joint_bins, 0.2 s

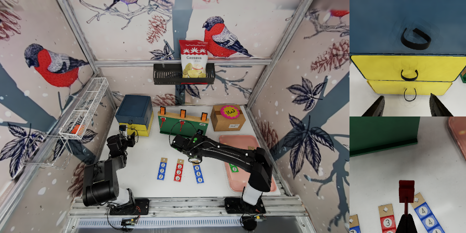R joints 60 102 86 -68 31 81, 254 -49 155, 47 -18 -86, -41 -91 -3, 5. L joints 16 83 25 40 21 7, 389 354 130, 94 -9 -33, -10 -100 -1, 54. Camera -116 61 899, 64 0 -77, -1 -100 -1

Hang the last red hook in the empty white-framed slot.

115 112 115 157 134 85 0 128 127 128 128 128 128 143
